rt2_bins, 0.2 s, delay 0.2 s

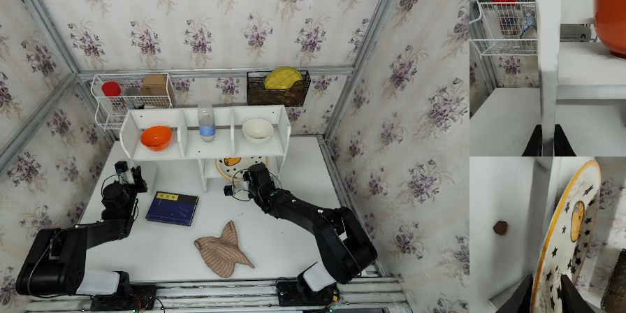R 389 -122 140, 81 24 -54, 51 16 84, 28. L 400 308 190, 100 3 -5, 3 -100 0, 10. Camera -144 -63 876, 66 -1 -75, -2 -100 -1

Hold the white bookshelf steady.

0 128 128 128 128 128 128 174 128 128 128 128 128 128 255
